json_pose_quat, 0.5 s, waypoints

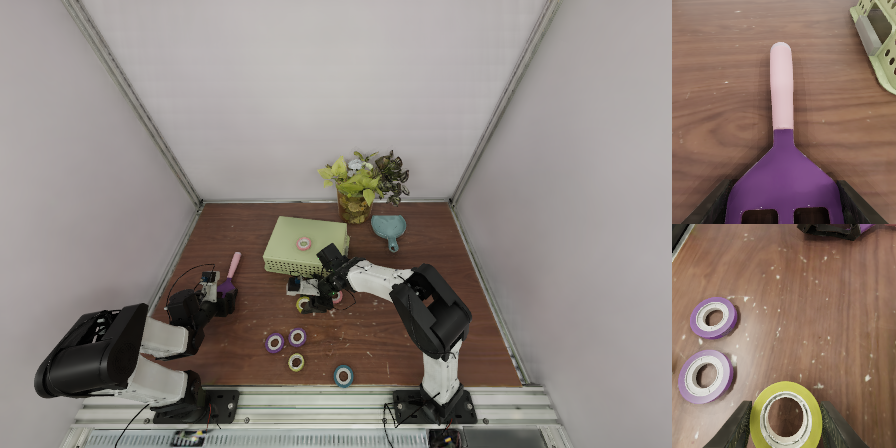R 259 46 51, -15 70 -70, 99 16 -5, 48. L 317 330 14, 85 -7 -53, -8 -100 0, 73. Camera -53 -65 796, 65 1 -76, 0 -100 -1
{"right": {"position": [0.259, 0.046, 0.051], "rotation": [0.309, -0.606, -0.694, -0.234], "gripper": 0.048}, "left": {"position": [0.317, 0.330, 0.014], "rotation": [0.019, 0.873, -0.035, 0.485], "gripper": 0.073}}

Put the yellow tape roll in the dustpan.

{"right": {"position": [0.345, -0.131, 0.129], "rotation": [0.249, -0.702, -0.588, -0.316], "gripper": 0.004}, "left": {"gripper": 0.032}}
